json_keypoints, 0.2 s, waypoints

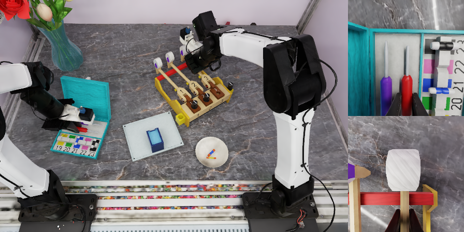R 474 -85 60, 39 26 -88, 55 -84 0, 9. L 244 303 26, -6 -33 -94, -98 19 0, 13. Camera -120 2 709, 51 -2 -86, -1 -100 1
{"right": {"points": [426.2, -115.5, 165.7, 465.4, -72.3, 59.8, 481.6, -96.9, 59.9]}, "left": {"points": [251.6, 342.9, 138.6, 227.7, 306.2, 25.6, 260.1, 300.1, 25.6]}}

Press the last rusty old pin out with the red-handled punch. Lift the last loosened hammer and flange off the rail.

{"right": {"points": [420.4, -118.4, 191.9, 457.2, -81.8, 83.3, 468.2, -98.5, 83.2]}, "left": {"points": [251.6, 343.0, 138.7, 234.1, 305.0, 25.7, 253.8, 301.3, 25.7]}}
